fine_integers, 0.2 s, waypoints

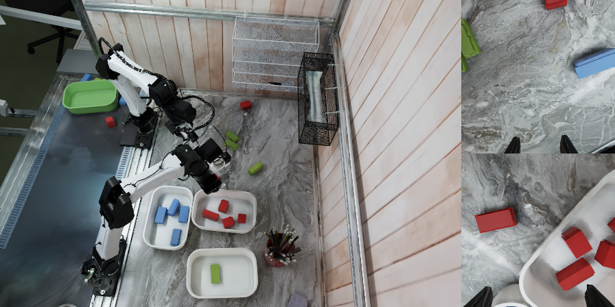R 335 4 146, 22 15 -96, 64 -77 3, 78. L 216 206 151, 23 -1 -97, -72 -68 -16, 34. Camera 451 -510 1233, -4 51 -86, 100 8 0
33485,407,14561,-28655,-10469,-4020,7842,21585,20562,15060,-27814,12266,-3346,3380

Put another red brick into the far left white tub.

32761,4574,13780,-28197,-11392,-3641,7892,21346,25246,14870,-28407,10496,-3240,3263
